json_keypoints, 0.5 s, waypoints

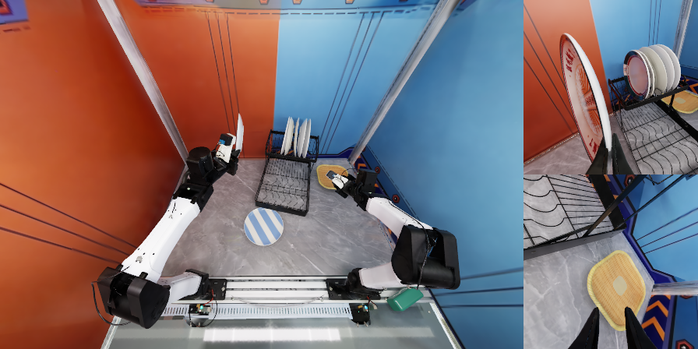R 439 -323 158, 82 15 -56, 53 -57 63, 27. L 413 157 381, 87 -47 -13, -49 -86 -16, 6. Camera -56 58 795, 65 0 -76, 0 -100 0
{"right": {"points": [341.2, -340.8, 224.6, 426.6, -309.6, 142.9, 451.5, -336.2, 172.2]}, "left": {"points": [308.1, 213.7, 396.8, 406.4, 145.8, 379.4, 419.1, 168.1, 383.5]}}

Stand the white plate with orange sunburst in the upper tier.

{"right": {"points": [354.3, -365.6, 199.7, 428.5, -358.4, 102.6, 459.6, -369.3, 137.4]}, "left": {"points": [390.1, 130.5, 411.2, 465.3, 37.0, 421.2, 479.7, 50.4, 417.8]}}
